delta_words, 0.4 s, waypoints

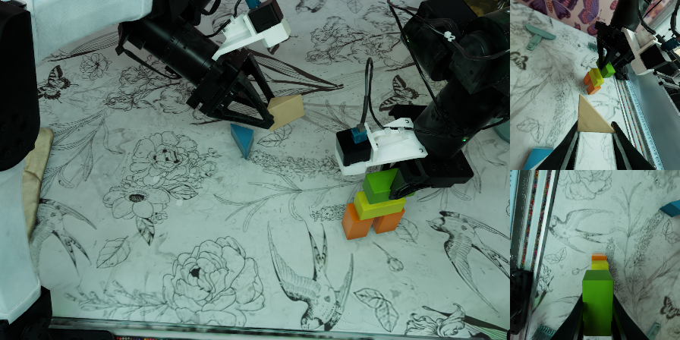R 173 557 329, -31 95 -8, -23 0 97, 29. L 15 517 410, 79 47 -39, -17 -44 -88, 42. Camera 689, 0 85 53, 100 0 0

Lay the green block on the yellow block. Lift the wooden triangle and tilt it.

R left 2 down 14 away 5 cw 1 tipleft 1 close 11 L tipaway 0 close 12
